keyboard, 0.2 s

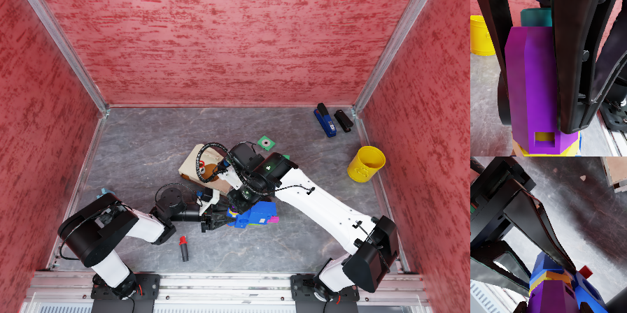R 0 730 284, -35 94 0, 70 26 66, 31. L -16 783 274, 100 7 -1, 0 -19 -98, 36. Camera 924, -1 85 52, 100 1 0

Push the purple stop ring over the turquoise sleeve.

R> a2 r7 w4 i1 j1 x31 L> a2 f14 s3 k3 j2 x36
